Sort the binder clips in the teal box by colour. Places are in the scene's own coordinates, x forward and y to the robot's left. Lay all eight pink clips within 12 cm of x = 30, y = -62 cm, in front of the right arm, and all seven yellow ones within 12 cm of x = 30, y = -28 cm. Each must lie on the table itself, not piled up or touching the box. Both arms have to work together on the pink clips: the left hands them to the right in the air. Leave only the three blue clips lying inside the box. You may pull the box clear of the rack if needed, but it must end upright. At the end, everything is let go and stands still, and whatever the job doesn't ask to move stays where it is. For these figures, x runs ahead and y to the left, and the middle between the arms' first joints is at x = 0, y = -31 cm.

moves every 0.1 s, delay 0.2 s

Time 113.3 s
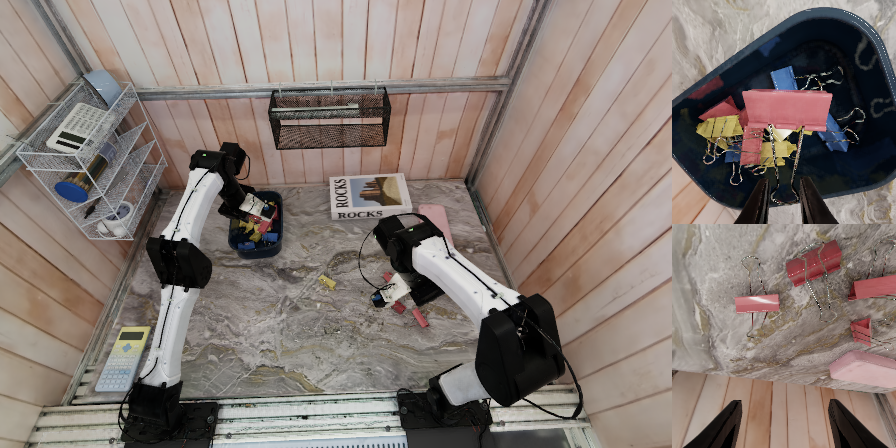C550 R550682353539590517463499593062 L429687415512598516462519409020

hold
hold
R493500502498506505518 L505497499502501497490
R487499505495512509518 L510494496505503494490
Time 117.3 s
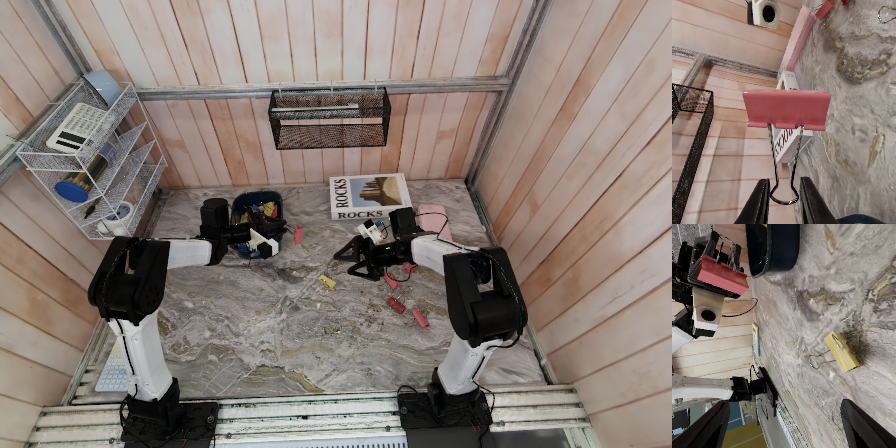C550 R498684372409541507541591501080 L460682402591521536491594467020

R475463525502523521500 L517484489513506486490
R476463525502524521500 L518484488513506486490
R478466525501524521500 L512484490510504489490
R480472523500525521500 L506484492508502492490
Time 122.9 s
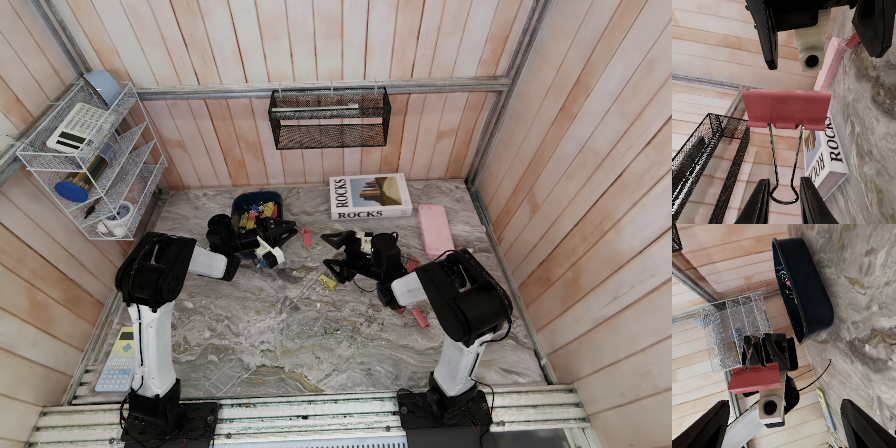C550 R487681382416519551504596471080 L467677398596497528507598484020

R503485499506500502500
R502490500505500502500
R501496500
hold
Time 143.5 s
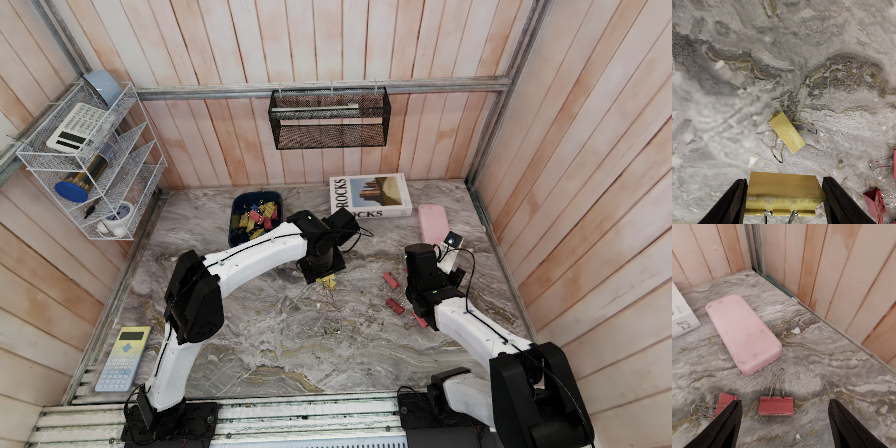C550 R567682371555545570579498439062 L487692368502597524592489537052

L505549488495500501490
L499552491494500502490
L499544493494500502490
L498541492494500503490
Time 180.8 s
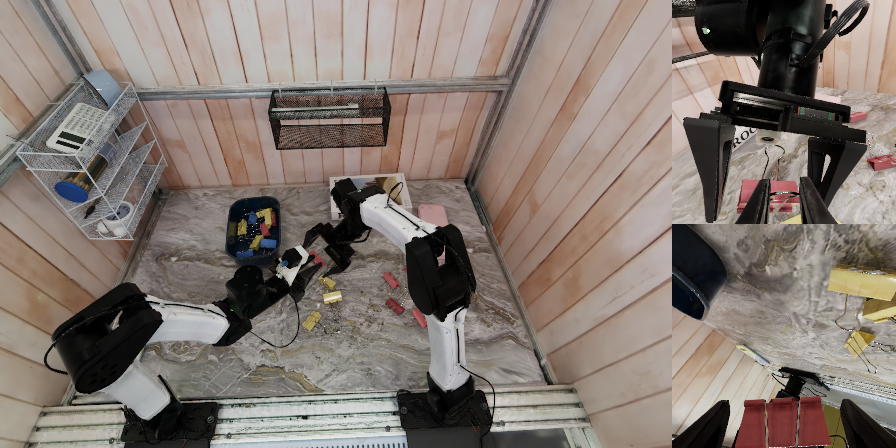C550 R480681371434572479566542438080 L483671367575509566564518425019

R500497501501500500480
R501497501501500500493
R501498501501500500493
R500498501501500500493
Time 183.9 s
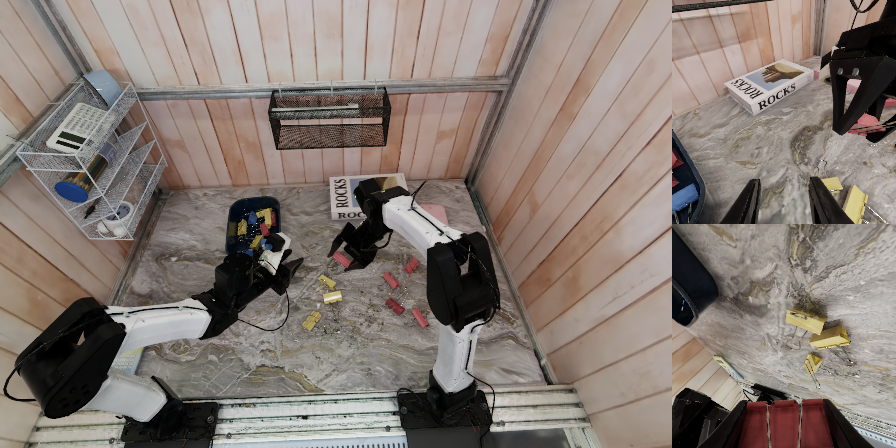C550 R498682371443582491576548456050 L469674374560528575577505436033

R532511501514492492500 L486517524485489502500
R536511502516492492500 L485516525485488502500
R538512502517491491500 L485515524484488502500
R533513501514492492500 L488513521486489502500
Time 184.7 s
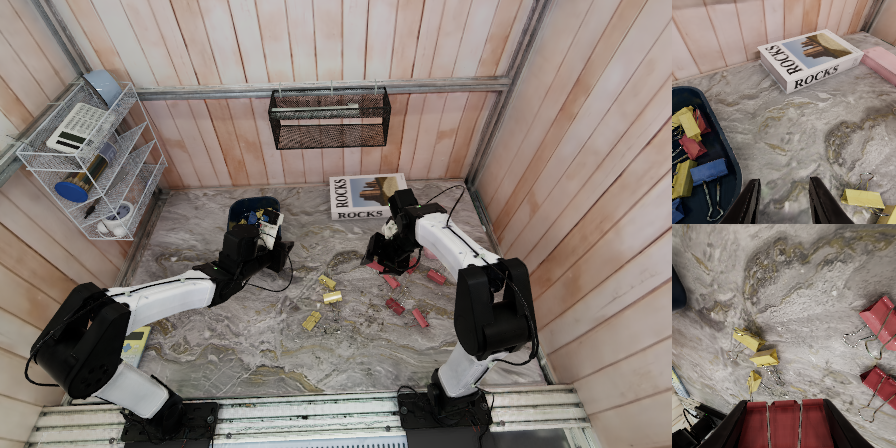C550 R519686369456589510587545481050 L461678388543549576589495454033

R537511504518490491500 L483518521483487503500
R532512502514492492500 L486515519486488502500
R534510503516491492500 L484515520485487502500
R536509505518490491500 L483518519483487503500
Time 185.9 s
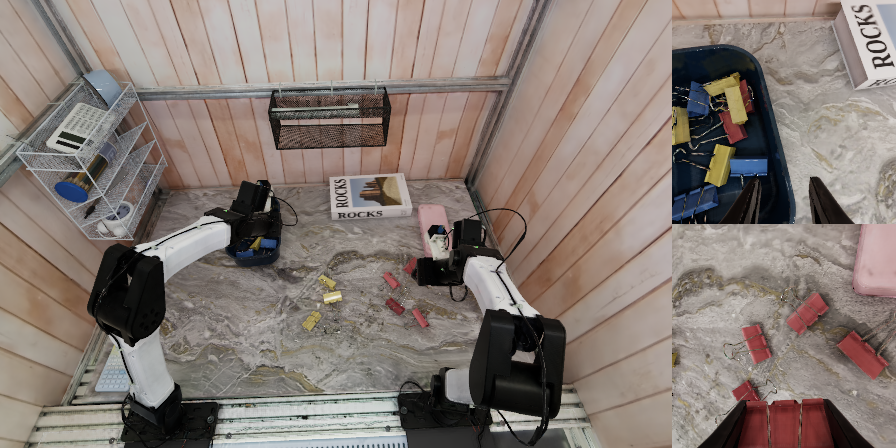C550 R554692367472586542596524515050 L450685408517576562599488488033

R524504506517488494500 L482521510483488504500
R524505504516488495490 L483519512484488504500
R516503505513491496504 L485518505488491503500
R510502505511491497500 L486518500488492504500
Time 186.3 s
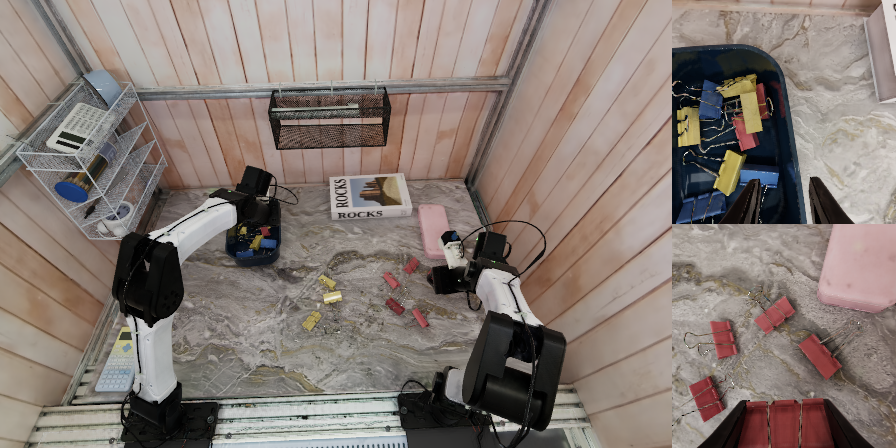C550 R564694366475581552596514524050 L447686415510583555599489499033

R508504504510491498500 L488517500489492503500
R511505503509493499500 L490514506490493503500
R509506502508494499500 L488515504491493503500
R506507502506494500500 L488516502491493503500
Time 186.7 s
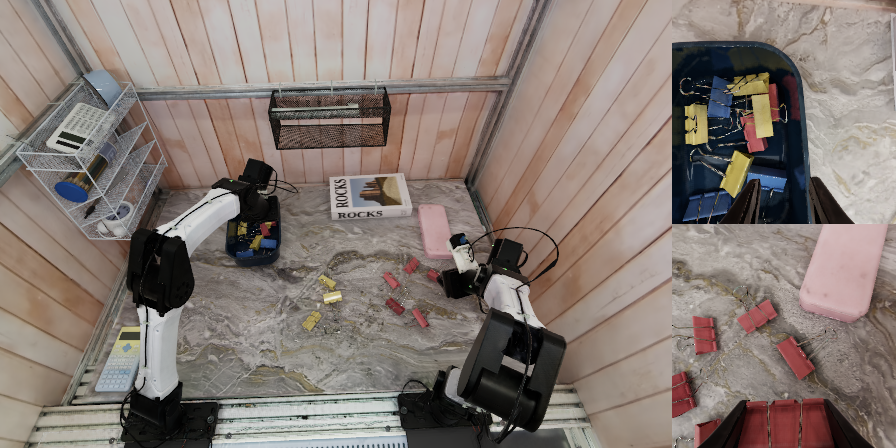C550 R570694367476577559595506531050 L444688418506587548599490506033

R504509501505495501500 L489516500491494503500
R505509501505495501500 L490515502492494503500
R504509501504495501500 L490515502492494503500
R503509501504496502500 L491515500493495503500
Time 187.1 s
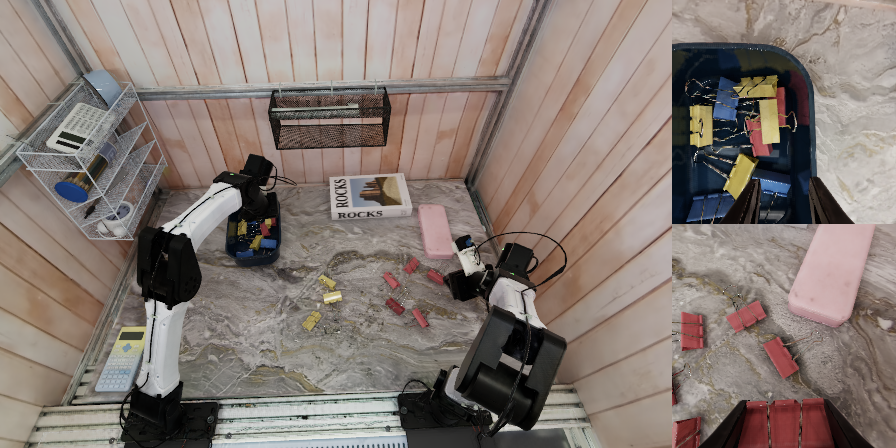C550 R574694367476574563594501534050 L443689420504590544599491510033

R500508502503497503500 L492514498494496503500
R498508501502497503500 L492513497495496503500
R496508501501498504500 L494512498496497502500
R496508500500498504500 L494511500497497502500
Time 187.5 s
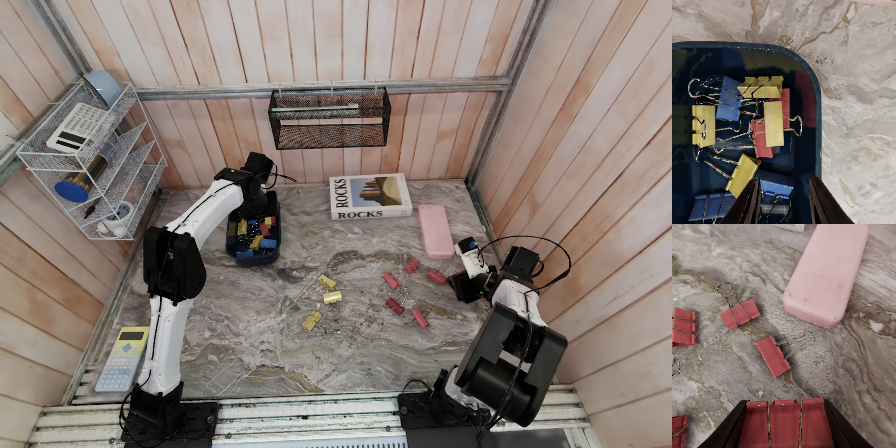C550 R576694367476572565593498536050 L442690421502591541599492513033

R497509500499499504500 L495512500497497502500
R497509500499499504500 L495510500497497502500
R497507500499499504500 L496507499498498502500
R498504500 L498502499
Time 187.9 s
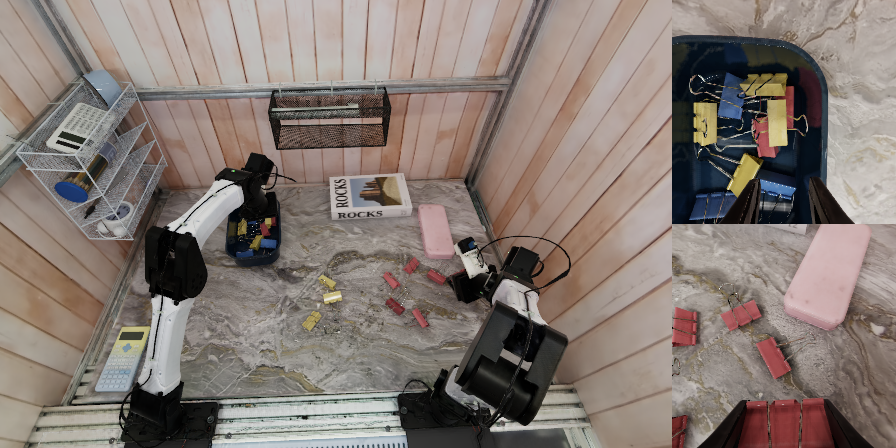C550 R575694367475572565593498537050 L441691421500592539599493515033

hold
hold
L501498500
hold
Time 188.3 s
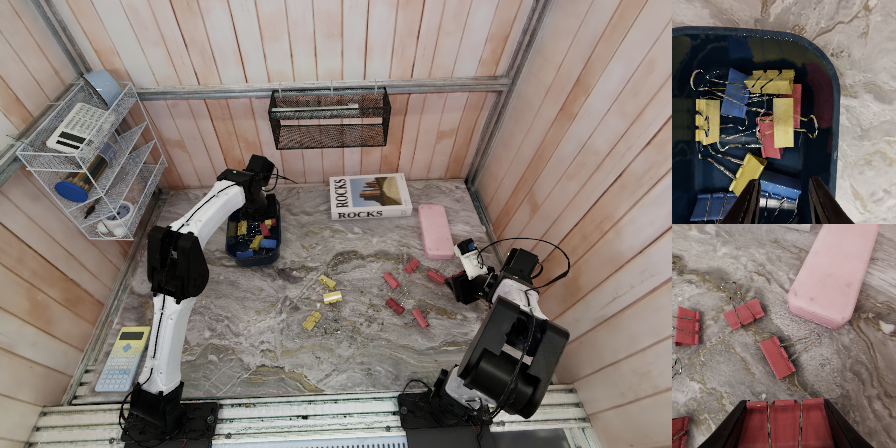C550 R575696367473571565592501538050 L440693420498592538599495516033

hold
L501498500
L501498500
L501498500
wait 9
R500504500 L500511503504499502500
R500507500 L501524506507497504500
R500510500 L499527508507497504500
R501510501 L502517512507498502500
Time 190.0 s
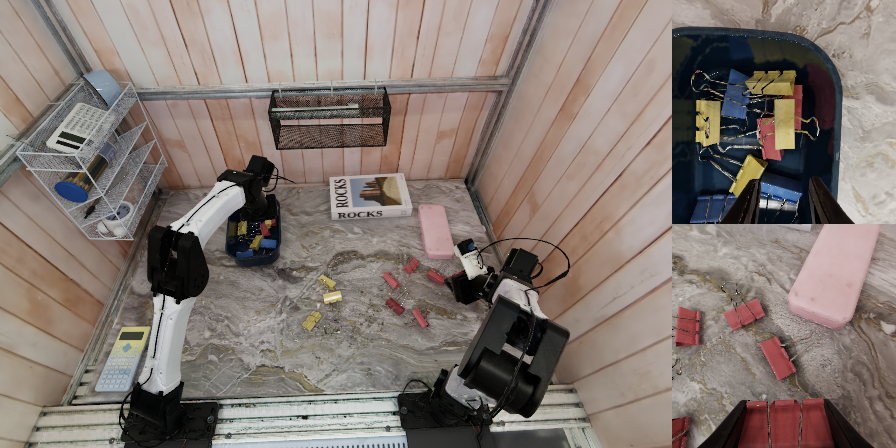C550 R575696367472571564592502538050 L439695420497592538598496517033

R502509502 L504501515508498499500
R503508503502500498500 L503501510505499499500
R503508504503500498500 L502503505503499500500
R503509504503500498500 L501504503
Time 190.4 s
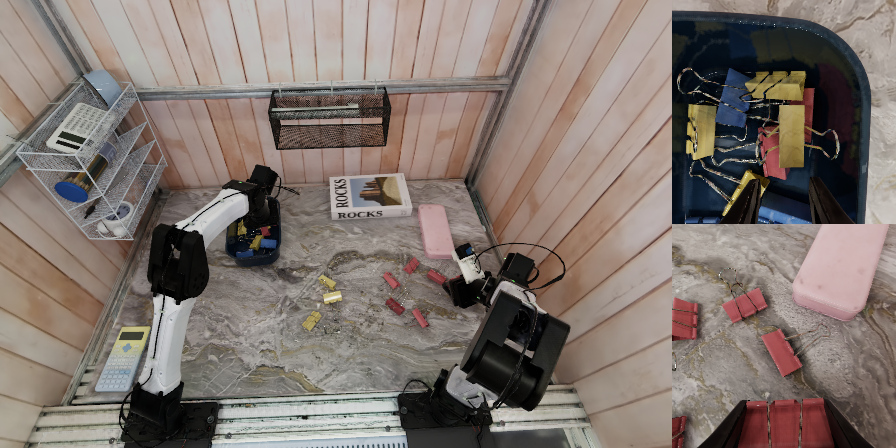C550 R574701366471572563592503538050 L439700422494591542598498518033

R503509504503500498500 L501505502
R503509504503500498500 L501505501
R503508505503500498500 L501509501
R503508505503500498500 L501513501
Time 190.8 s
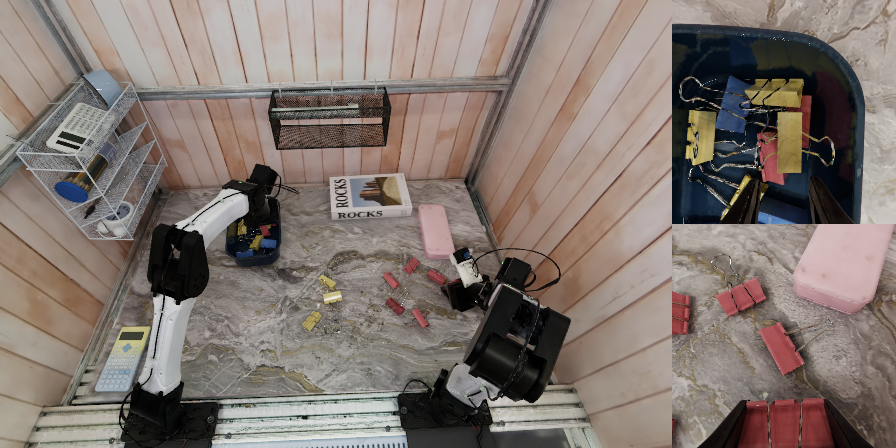C550 R574705366471572563592503538050 L439700423494590544598497519033

R503504505503500498500 L501512501
R503504504 L500513502
R503504504 L500516502
R502505504 L500517502
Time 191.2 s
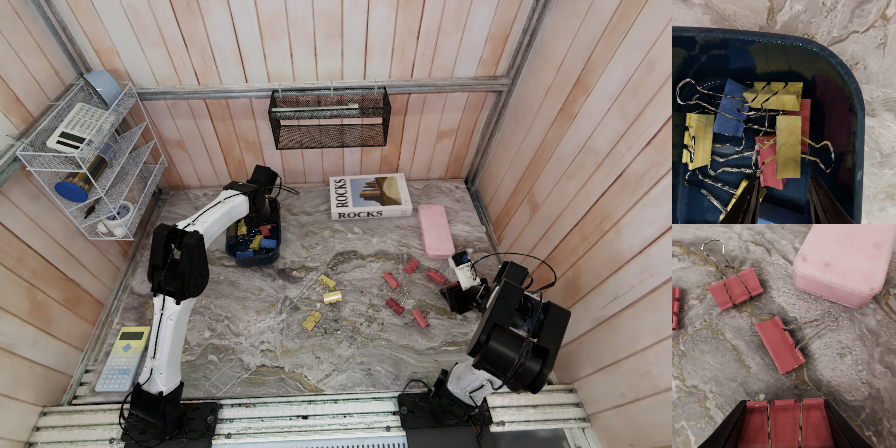C550 R574708366472572564592503538050 L439700424494589545598497519033

R502506503 L499519503
R502506504 L499517503
R502505504 L499514505
R502503503 L499509505
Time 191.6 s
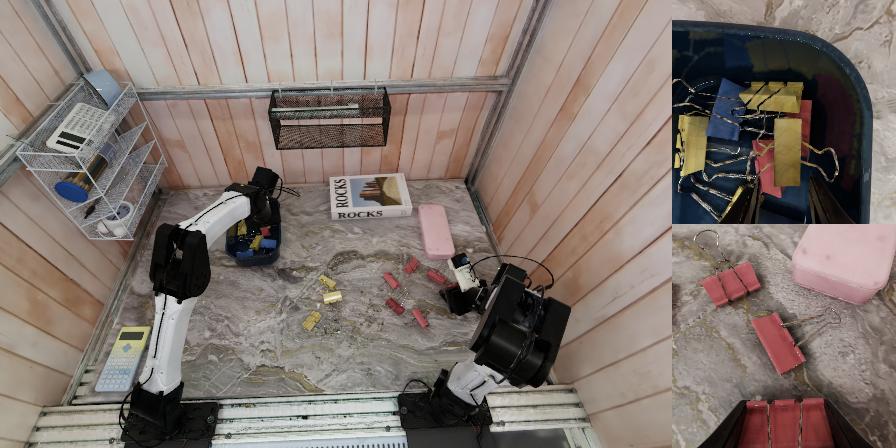C550 R574710366472572564592502538050 L439703424494589544598497519033

R502499504 L499506505
R502498503 L500504505
R502498503 L500503504
R501498502 L500503504
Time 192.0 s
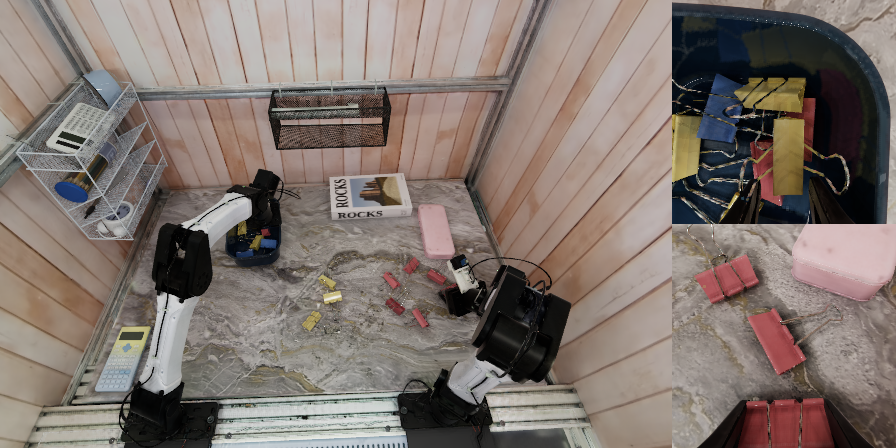C550 R574712367472572564592502538050 L439705424493590544598498519033

R501499502 L499503504
L499504503
L500503501
hold
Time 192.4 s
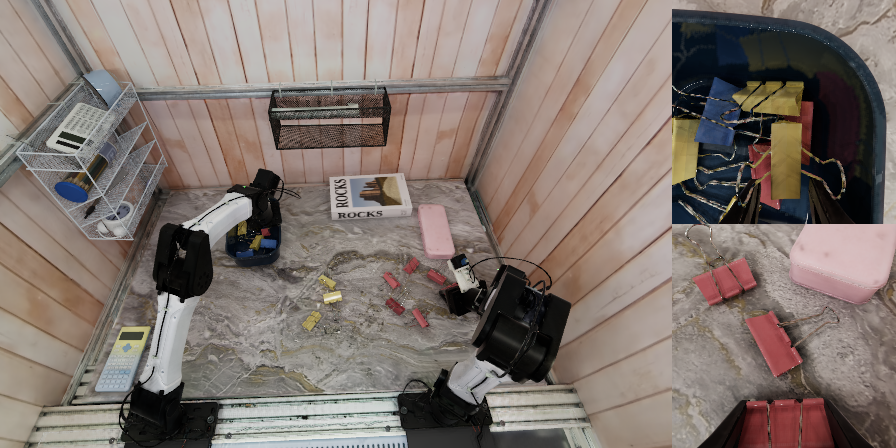C550 R575711367473571565593501538050 L439705425494590544598498519033

hold
hold
R499500500499500501514 L500500500500500499475
R499500500499500501513 L500501500500500500475
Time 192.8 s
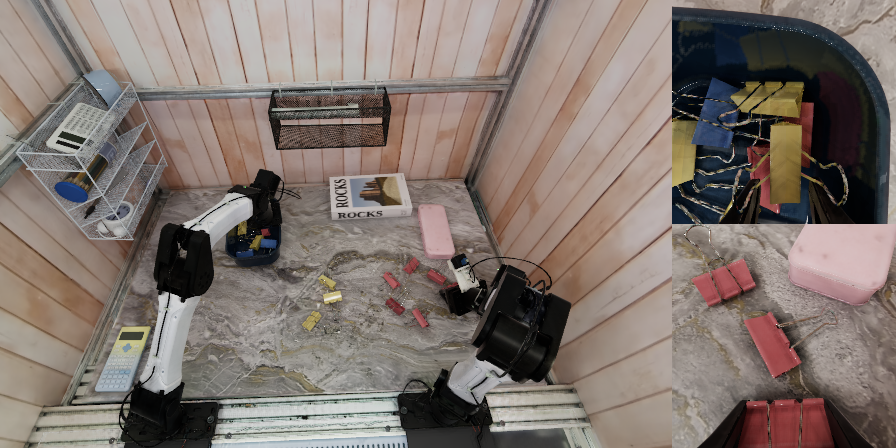C550 R575711367473571565593500538050 L439706425493590544598498519033

R499500500500500500509 L500501500500500500488
L501501500500500500489
L500501500500500500489
L500500500500500500489
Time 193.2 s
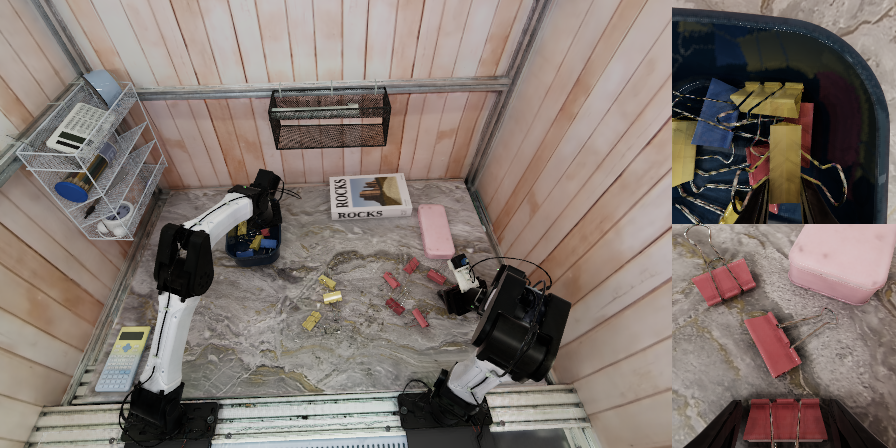C550 R575711367473571565593500538062 L439706425493590544598498519020

R501484494 L500490498
R503469489 L500478496
R504448489 L498464490
R505434493 L496453483
R500431494 L492442474
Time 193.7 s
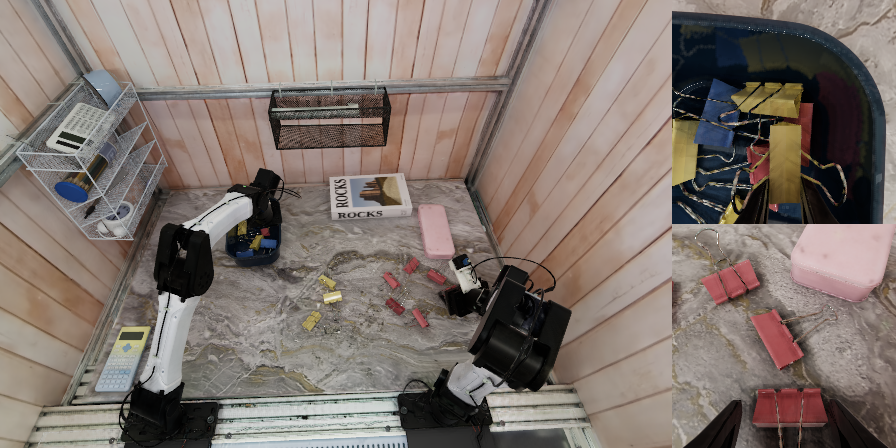C550 R575707365473571565593501537062 L439705425493590544598498519020

R495436491496499503500 L491429469
R492461489494499504500 L492441475
R492482489494500505500 L495462481
R492498489495500504500 L497485486
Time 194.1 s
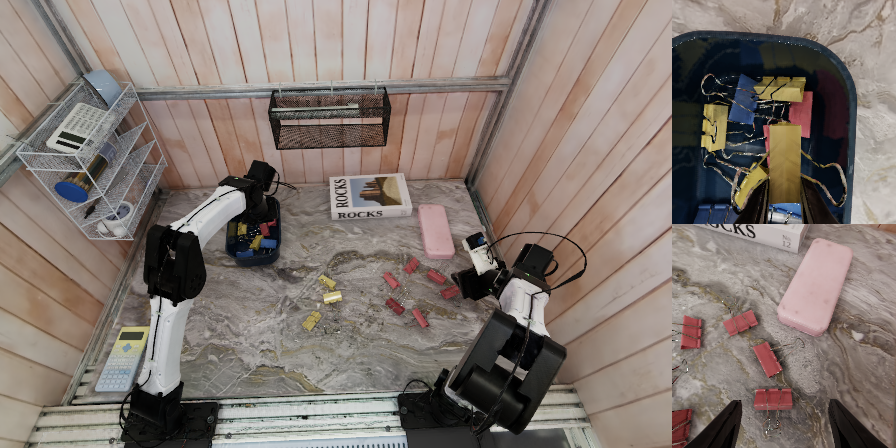C550 R578685367476569568593496537062 L438692421494590544598498519020

R495500492497500503500 L497496488497500501490
R498497496 L498495489
R499496497 L498494491
R500496499 L499493492
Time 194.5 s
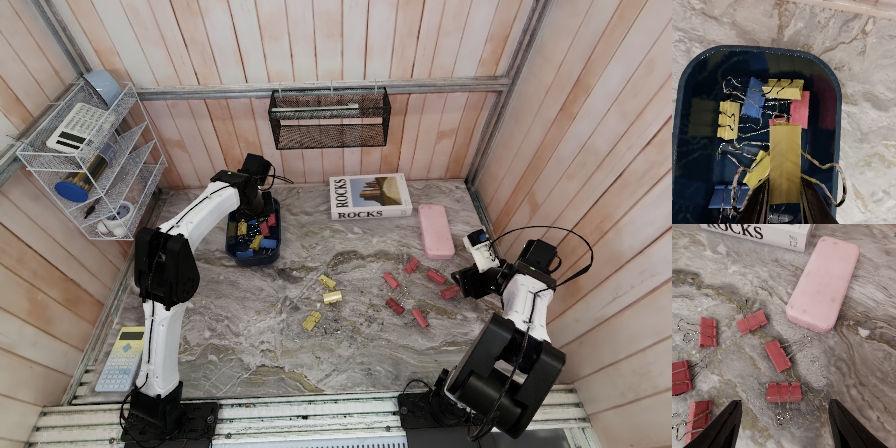C550 R576683365473571565593501538062 L437687419494589545598497519020

R500495500 L499490495
R501495501 L500489498
R501496501 L501490500
R502497502 L501496500
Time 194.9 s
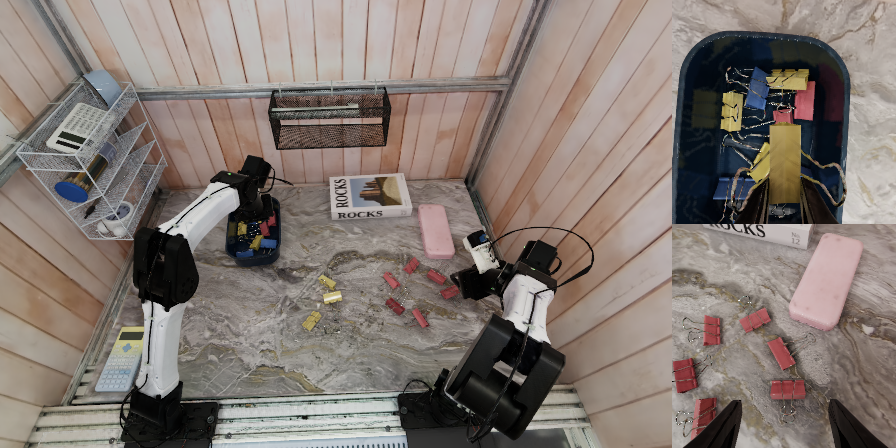C550 R576683364472571564593502538062 L437688417493590543598498519020

R501498502
R501498501 L500503501
L500502501
L500502501
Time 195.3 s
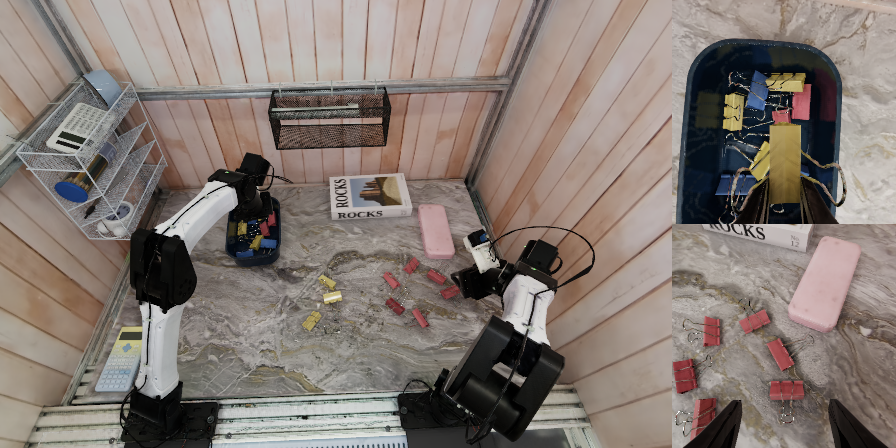C550 R576682364472571565593501538062 L437685416494590544598498519020

L500502501
L500502501
L500502501
L500502501
L500502501
L500502501
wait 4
L508499493501497493490
L517496485502493486490
L526493477503490480490
L533481476507489475490
L537475480510487471490
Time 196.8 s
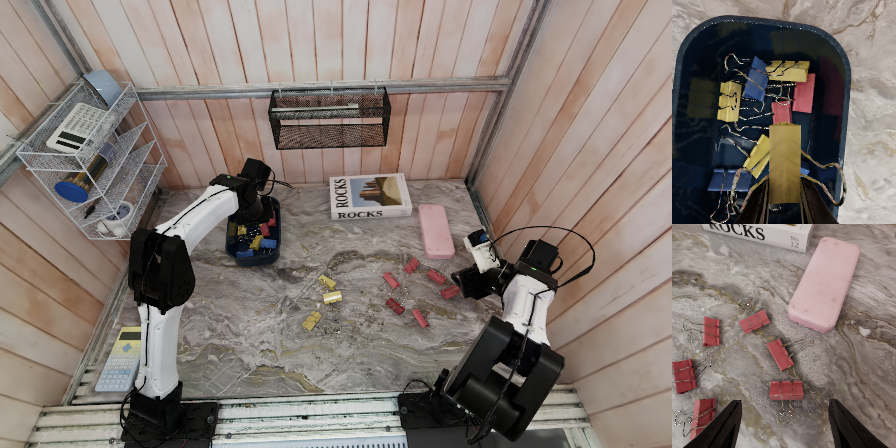C550 R576682364473571565593501538062 L438689413495591541597494524020

L537477483511486470490
L537482485510486470490
L537487484510486470490
L537489484509486470490
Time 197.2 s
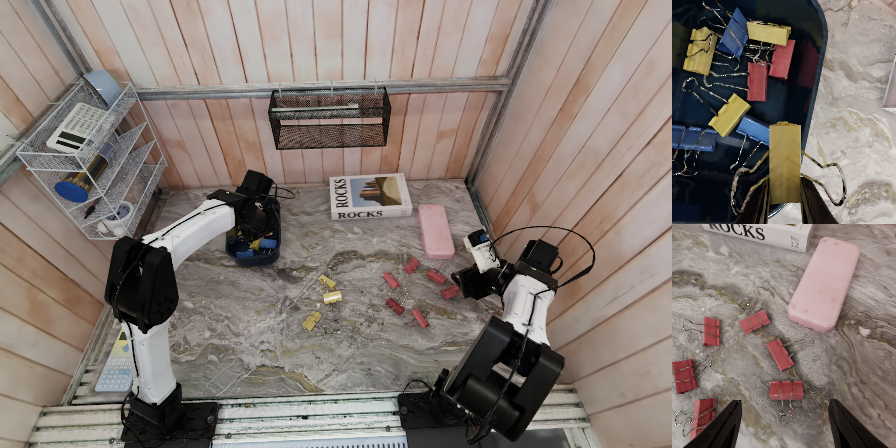C550 R576682364473571565593501538062 L447687403510588547589472535020

L536487484510486469490
L536486487511486469490
L535486488511486468490
L537490488511486469490
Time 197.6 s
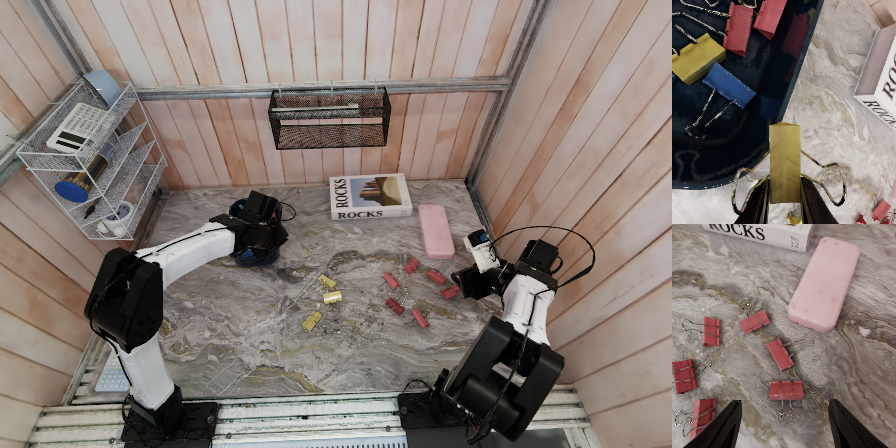C550 R576682364473571565593501538062 L456690394523582553575450545020

L537493486511486469490
L528489494509489476490
L525491497510488476490
L524492498512487474490
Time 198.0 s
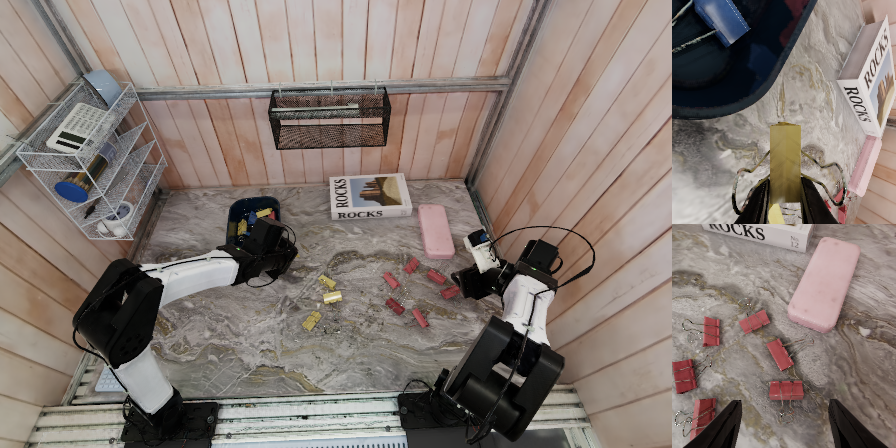C550 R576682364473571565593501538062 L466695386534572560555433550020

L523502496512487473490
L526506496512489474490
L519513503510492481490
L511521505506494488490
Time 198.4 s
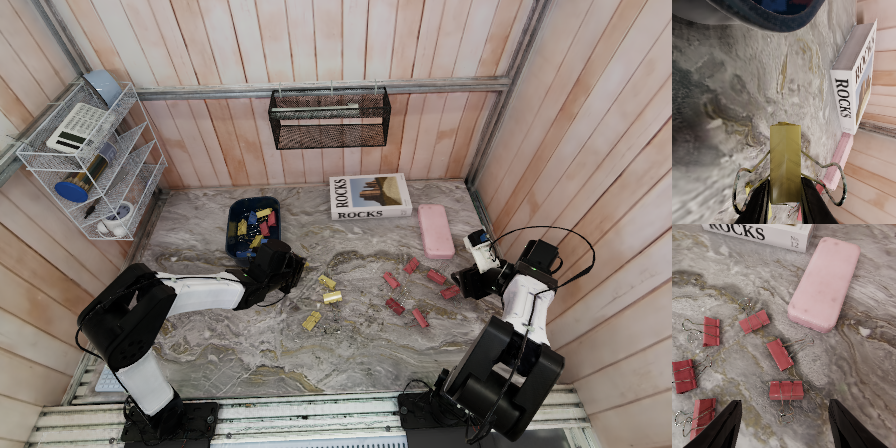C550 R576682364473571565593501538062 L472699381540561568535421550020

L505516505504496493490
L503511504503498496490
L503502503504499497490
L503499502503500498490
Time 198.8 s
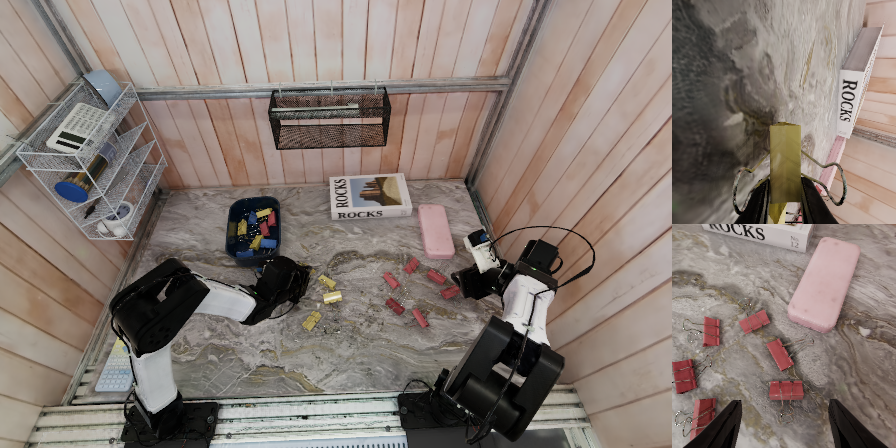C550 R576682364473571565593501538062 L475707381541555573524417550020

L502500501
L501502500
L501502500501501499514
L501502500501501500514
